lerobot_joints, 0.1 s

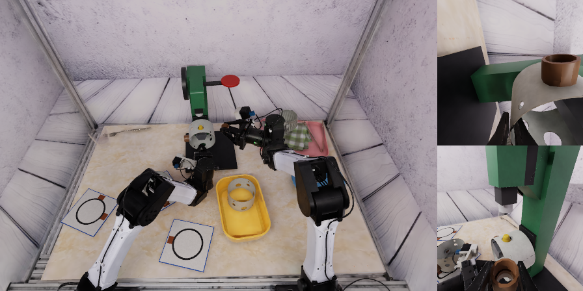R joints 12 117 74 40 -56 -1, 501 -74 235, 43 90 -2, 90 -43 0, 27. L joints -41 141 80 52 -46 -90, 528 25 94, 99 11 -5, 7 -13 99, 5. Camera -133 -49 875, 65 0 -76, -2 -100 -2
{"right_j1.pos": 11.5, "right_j2.pos": 117.0, "right_j3.pos": 74.0, "right_j4.pos": 40.2, "right_j5.pos": -56.4, "right_j6.pos": -0.9, "right_grip.pos": 30, "left_j1.pos": -40.7, "left_j2.pos": 141.0, "left_j3.pos": 80.5, "left_j4.pos": 51.8, "left_j5.pos": -46.0, "left_j6.pos": -89.7, "left_grip.pos": 5}

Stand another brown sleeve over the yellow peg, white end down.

{"right_j1.pos": 13.6, "right_j2.pos": 120.0, "right_j3.pos": 77.6, "right_j4.pos": 39.1, "right_j5.pos": -53.5, "right_j6.pos": -0.4, "right_grip.pos": 13, "left_j1.pos": -40.7, "left_j2.pos": 140.6, "left_j3.pos": 80.5, "left_j4.pos": 50.8, "left_j5.pos": -46.0, "left_j6.pos": -90.0, "left_grip.pos": 32}
